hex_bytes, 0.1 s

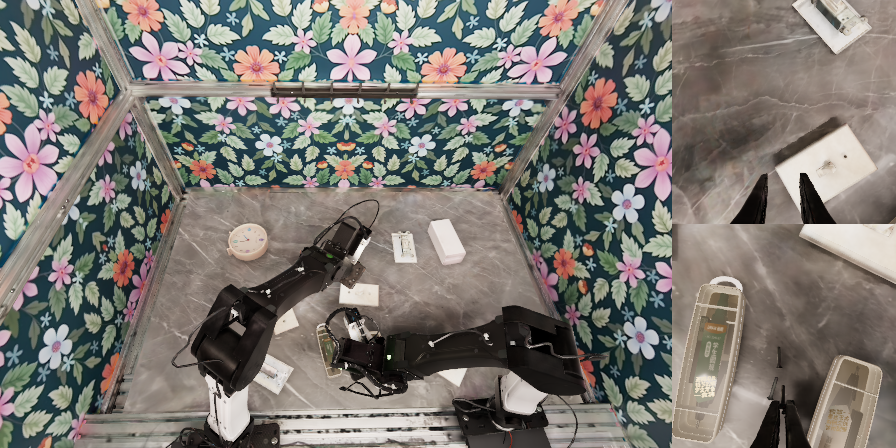R 69 884 284, -21 87 45, 91 1 41, 5. L 48 813 482, 27 84 48, 80 8 -59, 23. Camera 923, 1 79 61, 100 -2 0

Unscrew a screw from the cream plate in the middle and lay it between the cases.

800800800800800800FFF82080B8067D075B847C3A
